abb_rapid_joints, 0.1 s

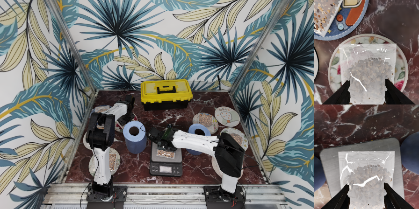R joints 59 108 78 -54 19 69, 237 -12 64, 32 -8 -94, -18 -98 2, 59. L joints -10 120 86 -44 -16 -54, 436 271 19, 22 23 -95, 70 -71 -1, 59. Camera -97 54 880, 62 -1 -78, 0 -100 1
T_ROB_R: MoveAbsJ [59.4,108.3,78.2,-53.6,19.5,68.9], vmax, fine, tool0;
T_ROB_R: g_MoveTo 59.4;
T_ROB_L: MoveAbsJ [-10.2,120.3,85.8,-43.9,-16.1,-53.9], vmax, fine, tool0;
T_ROB_L: g_MoveTo 59.4;

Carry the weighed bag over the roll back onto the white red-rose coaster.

T_ROB_R: MoveAbsJ [59.4,108.3,78.3,-53.6,19.5,68.7], vmax, fine, tool0;
T_ROB_R: g_MoveTo 45.3;
T_ROB_L: g_MoveTo 45.1;
